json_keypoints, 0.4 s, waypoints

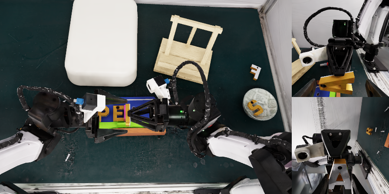R 214 -11 200, 0 100 0, 0 0 -100, 36. L 212 17 208, 1 -100 -1, -100 -1 1, 81. Camera -5 5 860, 38 -7 -92, -3 -100 7
{"right": {"points": [214.9, -131.4, 199.8, 214.5, -11.4, 227.7, 214.3, -11.4, 171.8]}, "left": {"points": [210.3, 137.0, 209.5, 161.0, 16.5, 208.3, 262.2, 17.5, 207.6]}}

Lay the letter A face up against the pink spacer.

{"right": {"points": [214.9, -131.4, 199.9, 214.5, -11.4, 209.9, 214.4, -11.4, 189.9]}, "left": {"points": [216.3, 134.0, 211.2, 168.1, 12.9, 209.8, 269.9, 15.2, 210.1]}}
